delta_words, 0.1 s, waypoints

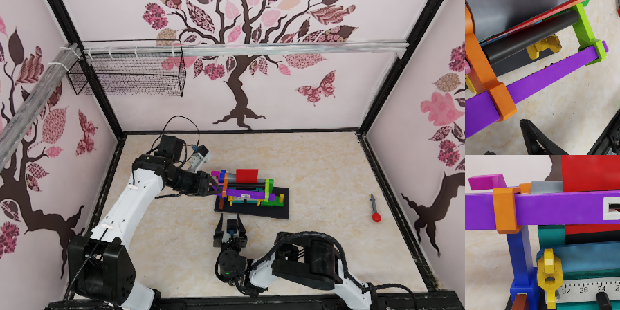R -12 794 387, -1 0 100, 100 8 1, 47. L -59 676 422, 73 67 13, 66 -65 -38, 33. Camera 894, 0 77 64, 100 0 0

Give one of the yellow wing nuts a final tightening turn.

R down 12 away 6 cw 1 tipright 2 close 1 L right 1 up 14 away 5 tipnear 4 tipright 3 open 1
